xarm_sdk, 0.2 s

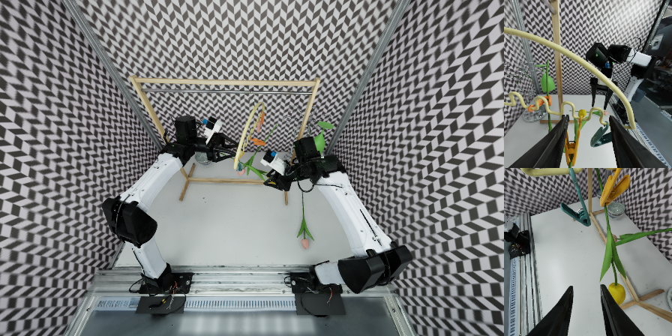R 310 -113 296, 25 71 -66, 93 -36 -4, 37. L 383 17 389, -15 -99 -4, -98 15 13, 60. Camera -40 -53 795, 63 1 -77, 0 -100 -1
right.set_servo_cartesian([310.4, -112.6, 295.5, -176.4, -48.7, 66.0])
right.set_gripper_position(334)
left.set_servo_cartesian([382.8, 17.0, 389.3, 107.9, -82.0, -26.7])
left.set_gripper_position(537)

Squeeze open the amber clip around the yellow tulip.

right.set_servo_cartesian([319.4, -135.6, 282.9, -180.6, -50.8, 58.8])
right.set_gripper_position(343)
left.set_servo_cartesian([378.2, 20.7, 420.6, 96.1, -85.3, -13.6])
left.set_gripper_position(535)
